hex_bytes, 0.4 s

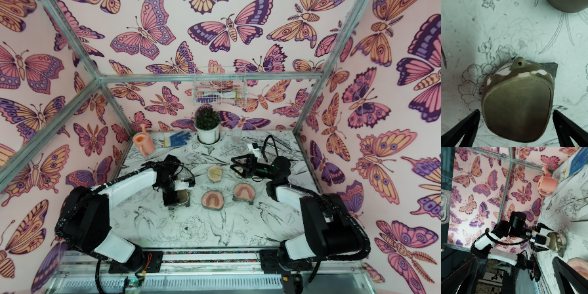R 50 557 367, -97 -6 24, 0 97 25, 95. L -231 748 311, 8 100 2, 25 0 -97, 95. Camera 798, -1 77 64, 100 1 0

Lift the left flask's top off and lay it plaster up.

8008008008008008000027F87F87E780D80A7F5601
